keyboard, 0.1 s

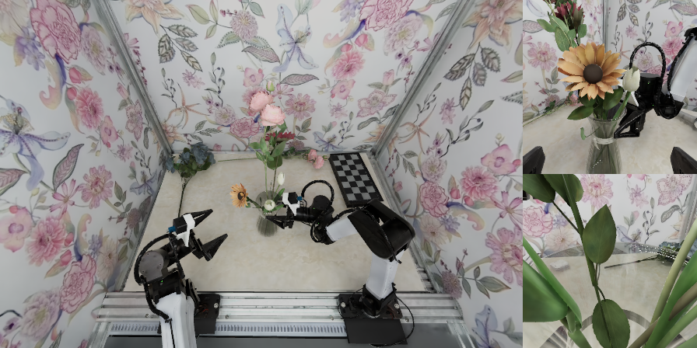R 34 716 421, -98 -1 18, 18 -1 98, 68. L -137 597 299, 82 -10 57, 57 -1 -82, 95. Camera 882, 0 77 64, 100 0 0

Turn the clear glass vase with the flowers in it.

R> x11
